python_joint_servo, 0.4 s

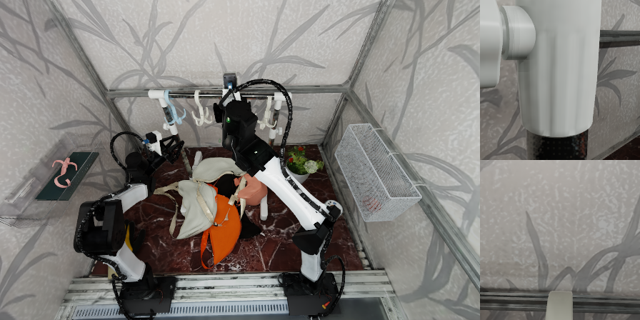R joints 46 107 130 -10 45 -11, 422 -34 576, 99 1 16, 1 -100 2, 12. L joints 2 100 58 56 41 -12, 482 209 323, 75 -64 19, -65 -76 3, 50. Camera -116 -52 897, 65 0 -76, -2 -100 -1
right.servo_j([0.807, 1.874, 2.267, -0.176, 0.778, -0.186])
right.gripper.move(0.012)
left.servo_j([0.031, 1.739, 1.011, 0.984, 0.719, -0.209])
left.gripper.move(0.050)

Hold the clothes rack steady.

right.servo_j([0.807, 1.870, 2.272, -0.170, 0.780, -0.183])
right.gripper.move(0.000)
left.servo_j([0.032, 1.743, 1.020, 0.982, 0.708, -0.192])
